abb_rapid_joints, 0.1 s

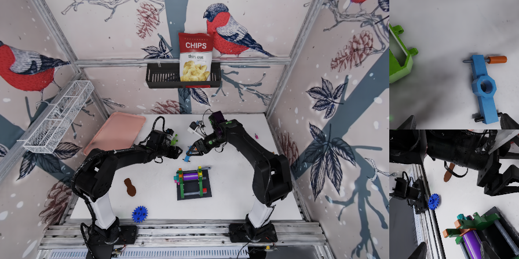R joints 21 99 85 -57 -54 -18, 293 -41 222, -13 83 -55, 70 -32 -64, 47. L joints -27 107 61 0 12 -10, 406 56 71, 50 -49 -71, -46 -85 26, 80. Camera -127 -58 881, 64 0 -77, -1 -100 -1
T_ROB_R: MoveAbsJ [21.5,99.5,85.0,-56.9,-53.6,-17.7], vmax, fine, tool0;
T_ROB_R: g_MoveTo 46.8;
T_ROB_L: MoveAbsJ [-26.9,107.2,61.0,0.2,12.0,-9.8], vmax, fine, tool0;
T_ROB_L: g_MoveTo 80.4;

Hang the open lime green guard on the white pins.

T_ROB_R: g_MoveTo 47.5;
T_ROB_L: MoveAbsJ [-31.1,114.2,66.0,5.8,-17.2,-20.3], vmax, fine, tool0;
T_ROB_L: g_MoveTo 80.8;
